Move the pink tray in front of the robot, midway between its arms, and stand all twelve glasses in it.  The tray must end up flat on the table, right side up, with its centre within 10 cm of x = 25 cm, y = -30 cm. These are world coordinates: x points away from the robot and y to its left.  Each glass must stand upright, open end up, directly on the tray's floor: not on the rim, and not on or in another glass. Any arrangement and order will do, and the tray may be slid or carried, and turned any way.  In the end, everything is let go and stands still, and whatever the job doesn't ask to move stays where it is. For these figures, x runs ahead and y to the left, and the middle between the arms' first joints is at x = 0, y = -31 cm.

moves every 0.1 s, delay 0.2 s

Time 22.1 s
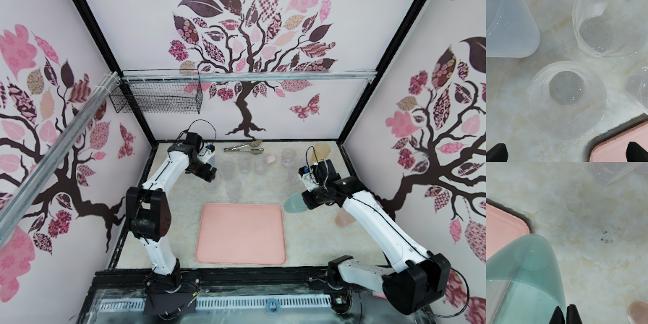C551 R557679339487594532586494551004 L454687380517594530587500451090

R462502436488471485497
R470499449491477486497
R476498460493482487497
R488500473495489488497
R495499481497494490497
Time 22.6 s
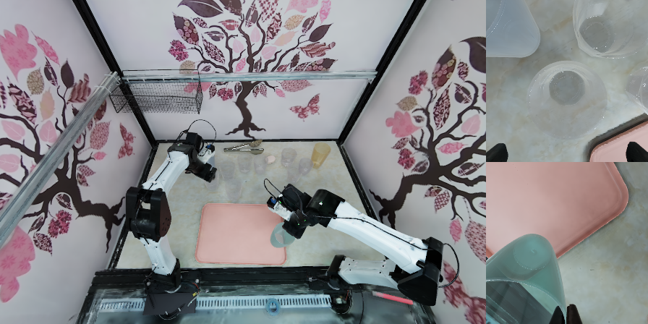C551 R539680316489598517556492583004 L454687380517594530587500451090

R502499489498498492497
R505499494498500494497
R506499497498501495497
R506499498498501495497
R506499498498501495497
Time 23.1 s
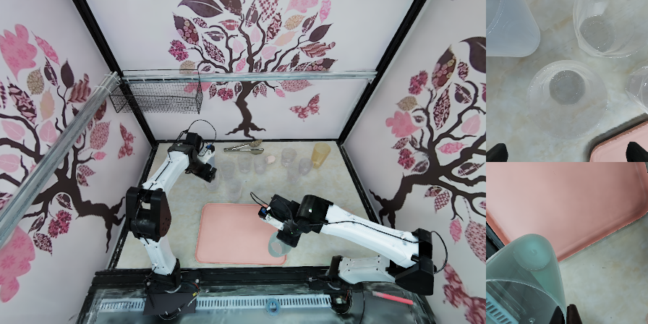C551 R535680310493599514548491587004 L454687380516594530587500451090

R505499498498500495497
R505500499499500496497
R504501499499500497497
R503500499
hold
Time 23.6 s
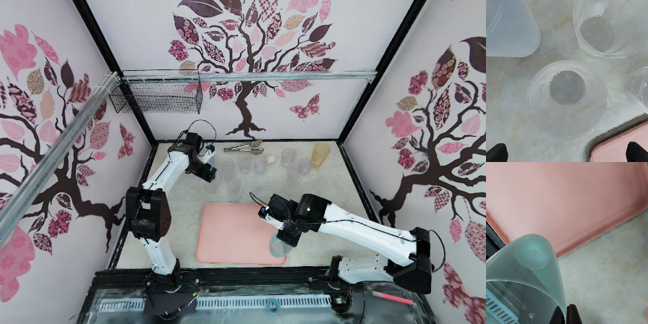C551 R536680310496599513548490587004 L454687380516594530587500451090

hold
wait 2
R498508500 L502505503
R497516501 L503510505
R496528501 L507523510
R497538501 L510535514500499501500
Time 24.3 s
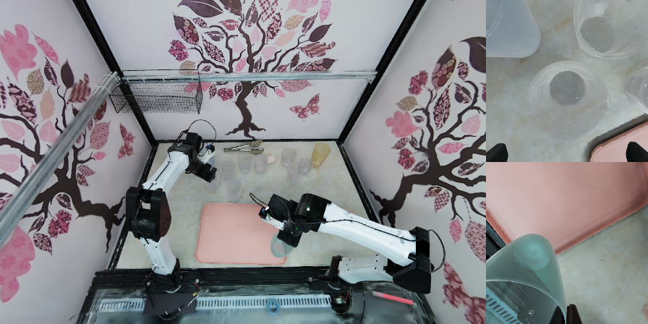C551 R537680310497599513548490587004 L454687381517594530587500451090

R496535501 L511544517
R494528502 L512549519
R494517502501500503497 L512540517
R495510502 L511530514
R497507500 L506527508
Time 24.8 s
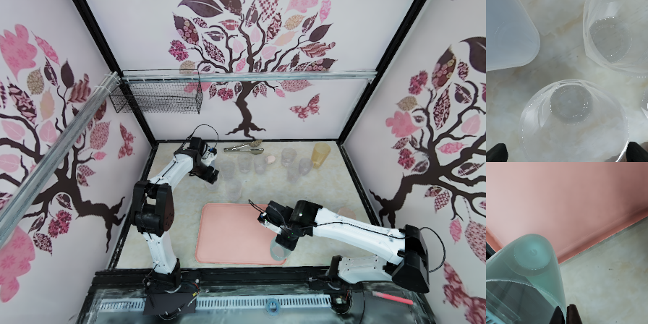C551 R536691310499599512548490587004 L457697386517593532588500452090

R499506499 L503527503496500502500
R500506499 L501527500495500503500
R501506498 L500527498494500503500
R501505498500500500529 L500527497494500503492
R500503499500500500529 L500527497493499503492
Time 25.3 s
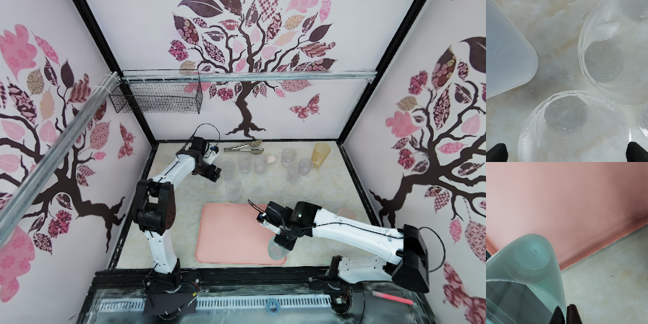C551 R536692310497599513548490587004 L458697389519591536588500452090

R500501499500500500521 L498526496493499504484
L496526496493499505484
L493524495494499506484
L498508495497500502484
L502493498501501499484
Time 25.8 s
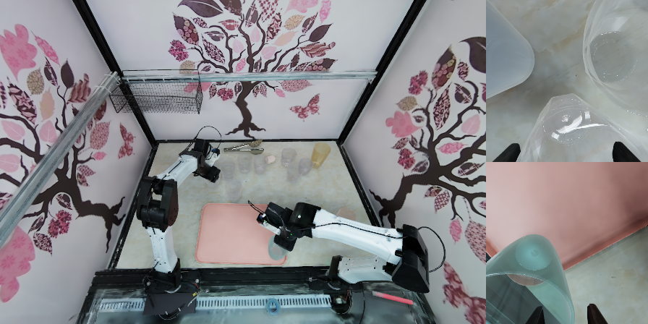C551 R536692310497599513549490587032 L458706388515594530588501453065

L503490500502501498484
L503491500502501498484
L503491500501501498484
L504491500501501498484
L503491500502501498484
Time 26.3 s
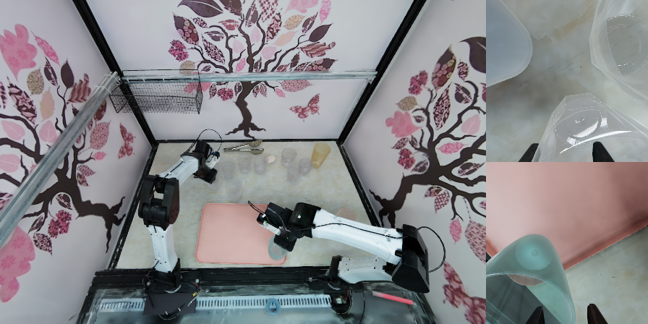C551 R536693310497599513549490587032 L457707388514595529588501453037

L503491502502501498484
L503494502502501499486
L502498501501501499489
L501500501500500500493
L501501501500500500495
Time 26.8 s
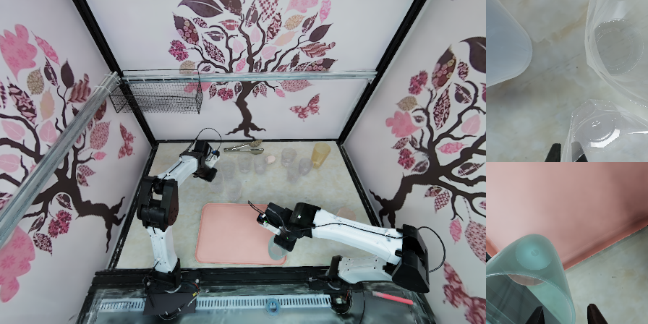C551 R536693310497599513549490587032 L458704387516594530588501453009

L501501502500500500495
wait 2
R500494500 L500496498
R500488500 L500491494
R499474500 L500479481500499500492
R497461502 L500467469500498500492
R497461502 L499460448501496500492
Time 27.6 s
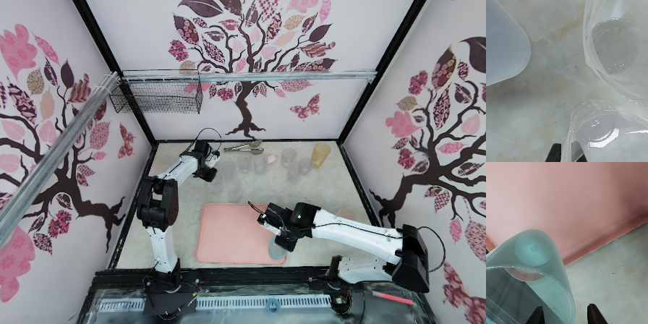C551 R537691309499599512548490587032 L458703386516594530588500452009

R501470500 L497462433500494500492
R511486500500504500540 L494477420498493501492
R516493502500509502540 L493490417497492501492
R533500508502521506540 L492502416496491502492
R548506512503532508520 L492508417496490502492
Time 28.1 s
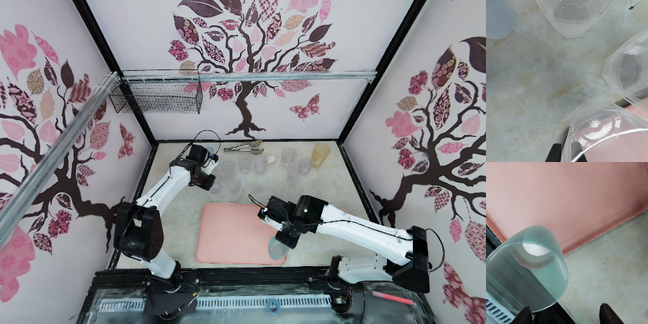C551 R536681309497599513549490586060 L460688365517593533588501453009

R559509515506540509511 L491509419497489502492
R560508518508543511500 L490509420497488501492
R559509521510544511500 L489509422497487502492
R560509522512544509500 L488510424496487502492
R557509523513542507500 L487511435495486503492
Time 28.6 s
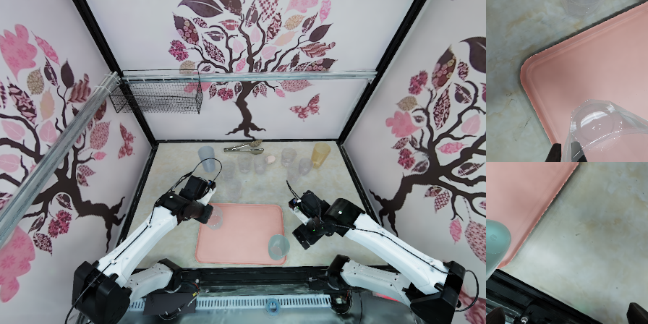C551 R560684314496598520584492554090 L461687330518592534590499455009

R555508524514539506500 L484512445495485504492
R556507526515538504500 L483512464496485506492
R559506528516538503500 L483512477497485506492
R556504529517534501500 L484511492498486507492
R554502530517532499500 L486509500500488506492
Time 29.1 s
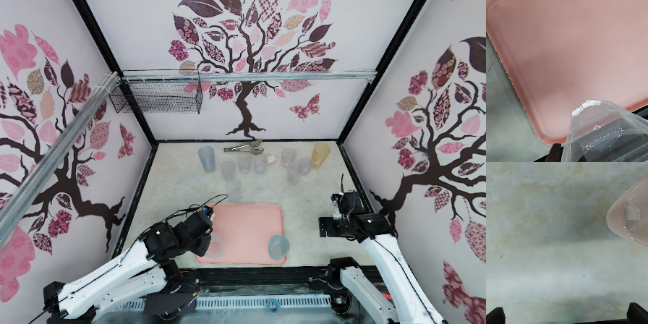C551 R586690319507594532599495491090 L463686305521592532590495457009

R541498528515522497500 L489508503500491505492
R531496526513516497500 L491508504501494505492
R520495521510509497500 L492507504501495505492
R513494516508505498500 L492507504501496505492
R508494513506502498500 L493506503501497505492
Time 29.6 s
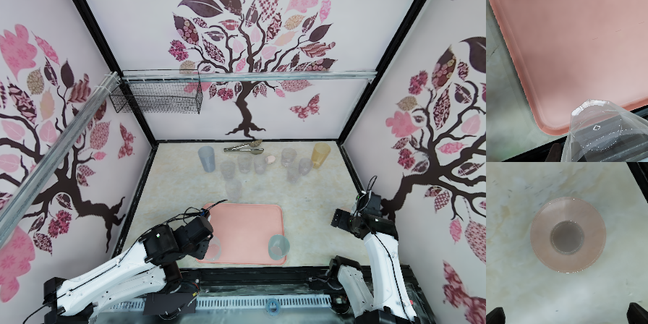C551 R603693324521590539589499455090 L460687303517593532594495465009

R507495511505502498500 L495504502500498504492
R506495510505501498500 L497503502
R506495510504501498500
R505496508503501499500
R504497506
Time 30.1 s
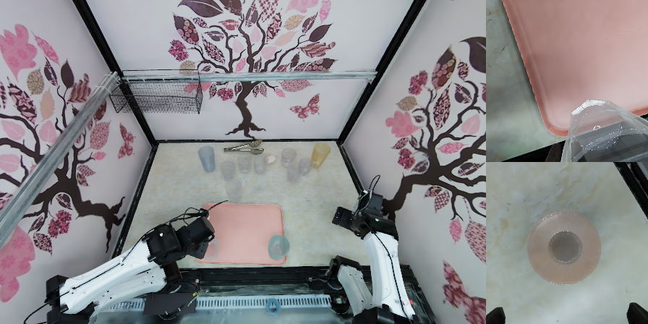C551 R604692326522589541589500454090 L459689304512594533595499468009

R502497504
R501497502
R500497501
R500498501
R500498500
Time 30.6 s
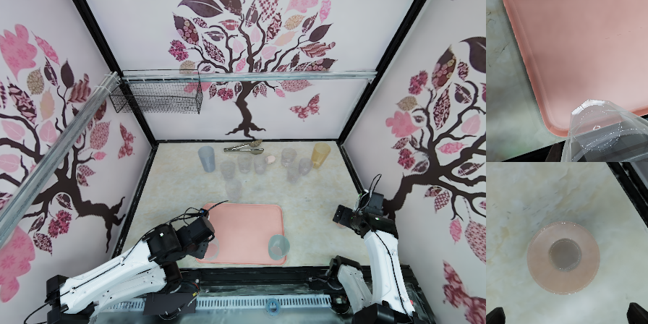C551 R605692328523588542588500453090 L459689304511594533595500468009

R500498500
R500498500
R500498500
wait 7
R501505503 L500500502500506499506
R503510507 L499500504501511499500
R507520514 L499500508501521499500
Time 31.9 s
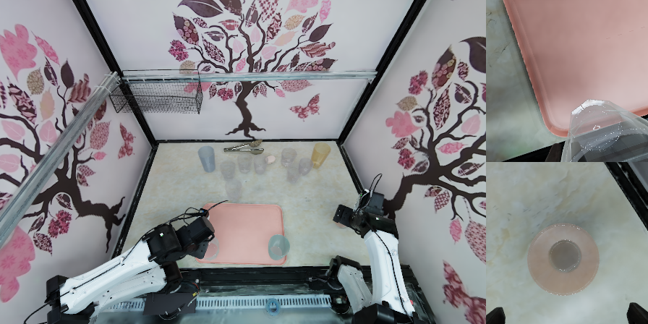C551 R605691328523588543588500453090 L458689304511594533595500468009

R510531520 L501500510501529499500
R511539522 L503499512502536499500
R511540524 L506500512502542499500
R510529523504499498500 L508502511503544499500
R509520520505499498500 L510504511502544498500
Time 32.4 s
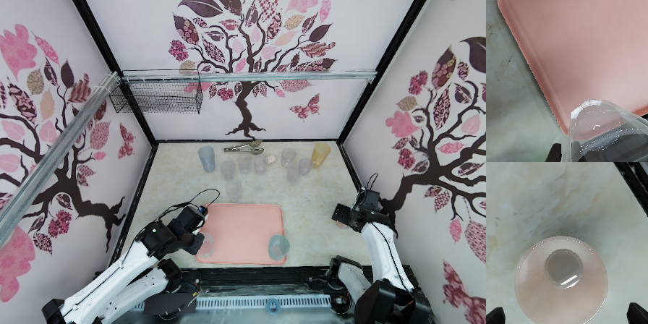C551 R608700332522590538588499452090 L454690308515594529587501450009

R506509514506499498500 L512514507503534497500
R503507508504499499500 L513523505503525496500
R499507502 L513526502503516496500
R498508499 L512522504504510495500
R497509498499499500495 L512514507505506494500
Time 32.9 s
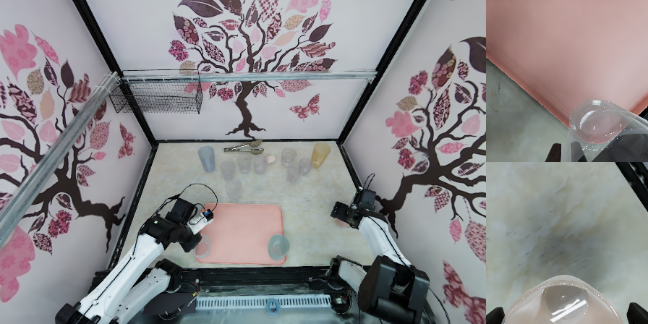C551 R611705338524587542588499452090 L453699310522596519562501422009

R497509497499499501495 L511511507504504495500
R497507497499499501492 L509507505503503496500
R499504499499500500492 L508500505503502496500
R495496500500498500492 L506500503502501497500
R491490499500496500492 L506500503502501497500
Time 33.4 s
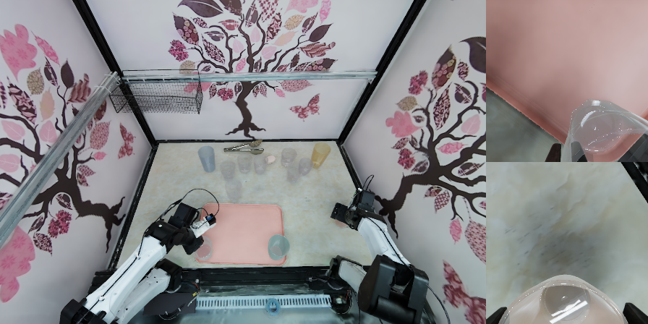C551 R610707338523588542588500452081 L455703311525595521560502420009

R477475497500490500492 L506500503502501497500
R464462496500485500492 L505500503501501497500
R444454495500476500492 L504500502501501498524
R431454492499471500495 L503500501501501499524
R421468485497467500495 L502499500500501499515
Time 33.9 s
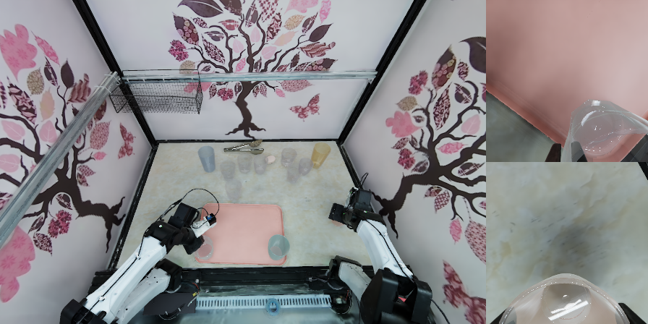C551 R602701338518587546593500463073 L455704312527594522559502419013

R422480481495468500506 L501498499
R423487481495469499500 L501492498
R425487485497470499500 L501487498
R423485490500470499500 L500473498
R421485493501469499500 L500461498
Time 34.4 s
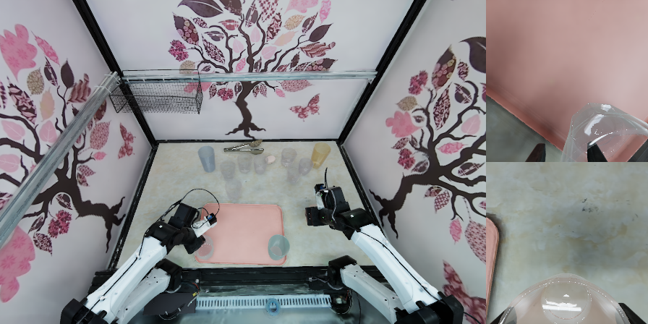C551 R568691333491587548599501517072 L456704312528594522559502419032

R419483495502468500500 L499463497
R415480499504467502500 L498472494
R413480500505466504500 L493485494497497501540
R411482499504464505500 L489489499497493500540
R422493499504468504500 L481485511501483496540
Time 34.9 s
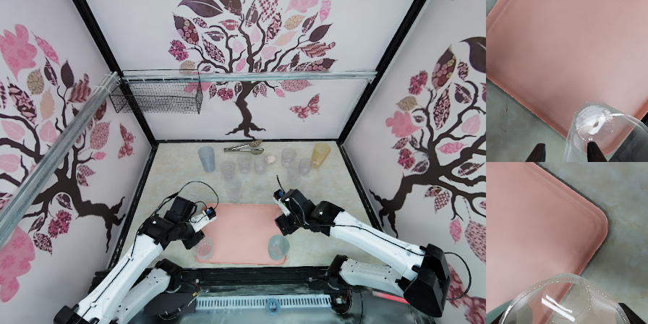C551 R535690327475590535579499561072 L457692314529592525559503419041

R433500498503472504500 L474478521505476493519
R454503499503480504500 L469472529509469491510
R467502500503486505500 L467468533512466490500
R479494502503492505500 L467466537514464490500
R485491502503495505500 L466464541516463490500
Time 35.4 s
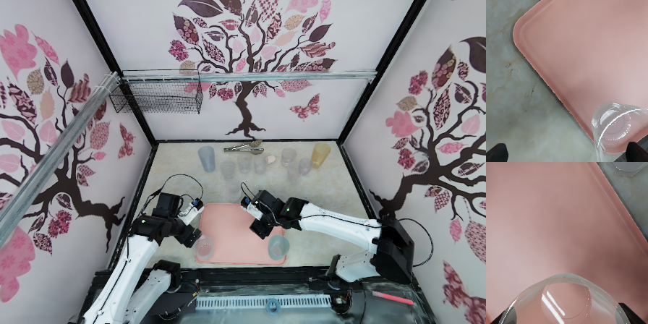C551 R511693325464590523553499585072 L447688319525590535579502439090

R490491501502497504500 L469465540517465492500
R492491501502498503500 L470466538517467494500
R493492501501499502500 L475471531514474496500
R494493500 L478474525512479498500
R494493501 L484479518509485499500
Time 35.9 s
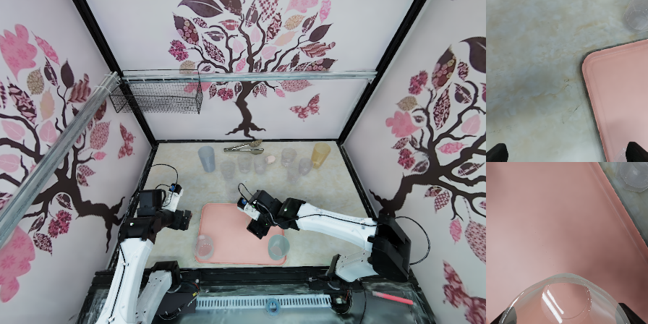C551 R508693326460589523549499587072 L436680331514582556597500476090

R496494501 L489482513507490500500
R498496501 L491484509506493501500
L493485508505495501500
L494486507505496501500
L494486507505496501500
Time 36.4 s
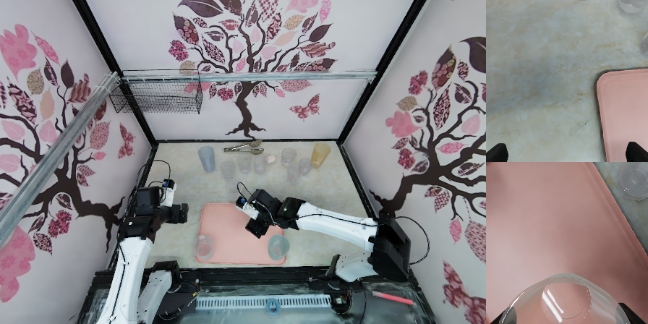C551 R506691326458588524548499588072 L432678334508579561599499488090

L495488506504497501500
L496493504503498501500
L497497502
L499500500
hold
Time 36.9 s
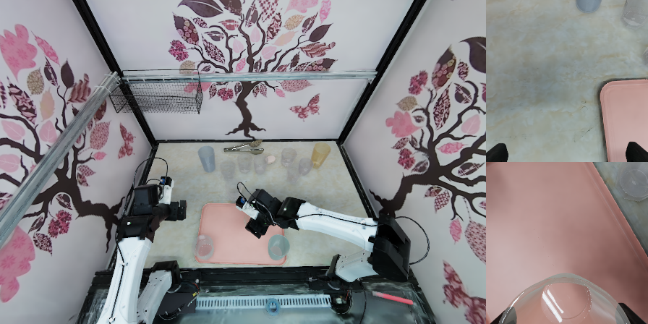C551 R506691326458588524548499588073 L431674336505576565600501492090

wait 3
R500505499 L500501501
R501510498 L499501502499502500500
R501523498 L498501507499504500500
R502535497 L497501511499507500500
R502539497 L501500517500511500500
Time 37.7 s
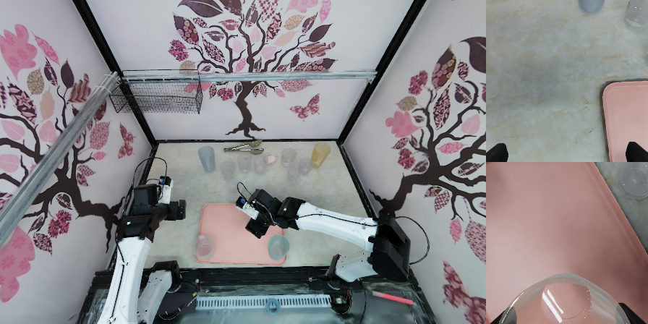C551 R506692326459588523548499588073 L430675337504576565600501493090

R500534499 L506498520501514500500
R497522501502500503500 L514498522502516500500
R496516502502500504500 L520500522502516500500
R497511502502500503500 L528501521502515500500
R498508501 L535502521502515499500
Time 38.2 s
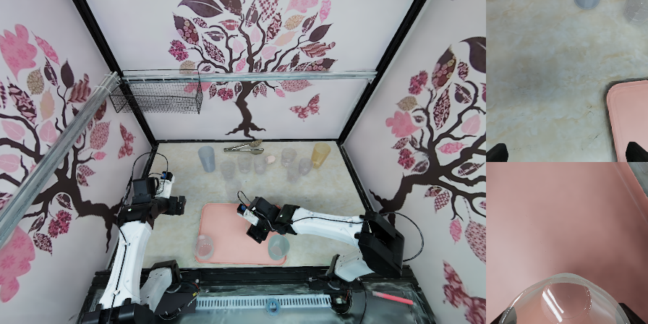C551 R507704325460589522548499588073 L429678344510579560598501483090

R500506500 L539503520502513499500
R502506499 L540504519502510499500
R503506498 L541504517501508499500
R503505498 L540505516501505499500
R501502499500500500518 L539505515501503499500
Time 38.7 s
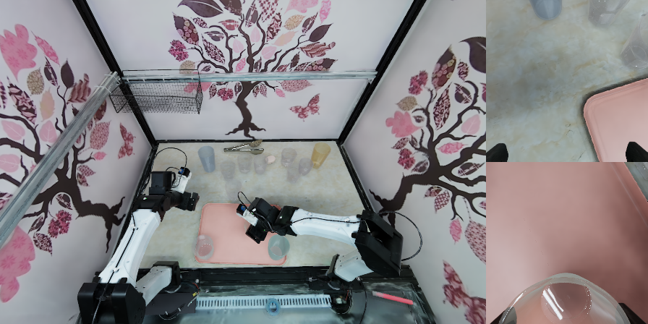C551 R507706325459588523548499588073 L445681350521580557593500464090

R500500500500500500518 L539505514502502499500
R500494500500500500512 L539505514502502499500
R501488499 L540504514502502499500
R502471500 L539504514502502499500
R503454500 L537504514502501499500
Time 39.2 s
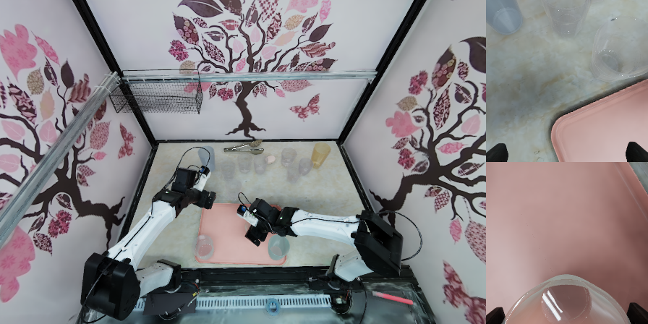C551 R507706325458588523548499588090 L459685354525580554590500457090

R511449509501505501500 L533503513502501499500
R523455514500510500500 L530503512501501499500
R546475525497519496500 L527502510
R562487536495526494500 L524502508501501500500
R571489546495532494500 L519502506
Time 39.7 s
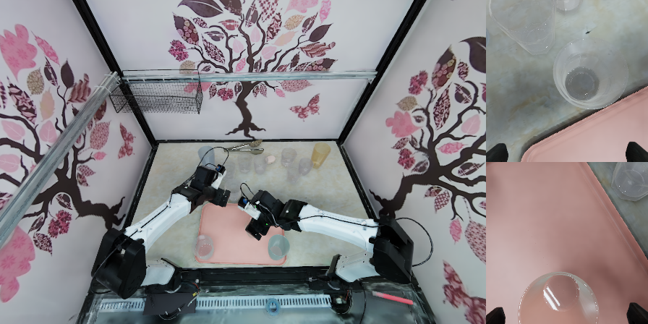C551 R508693328457586526552500586090 L473688358528580553588500453090

R573487549496534496500 L515501505
R570485554497537497500 L511500504
R567485557497539497500 L509500503501500500500
R561488561495542497500 L506500502
R558494564493544497500 L505500502
